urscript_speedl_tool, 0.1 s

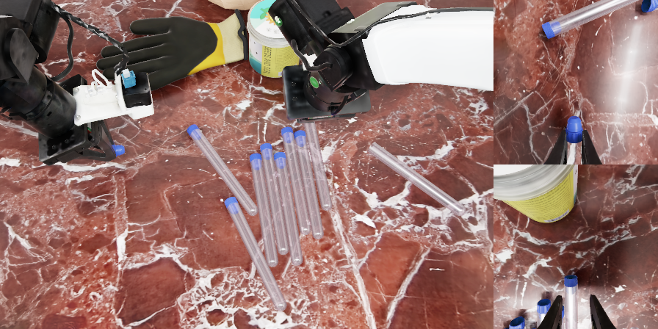R 95 660 485, -4 91 41, 99 0 12, 26. L -182 663 415, 41 91 7, 19 -1 -98, 14. Camera 708, 0 86 51, 100 0 0

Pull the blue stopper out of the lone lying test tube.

speedl(in_tool([-0.009, -0.026, 0.048, 0.00, 0.00, 0.00]), a=5) # right
rq_move(182) # right
speedl(in_tool([-0.030, -0.017, 0.060, 0.05, 0.14, -0.03]), a=5) # left
rq_move(255) # left
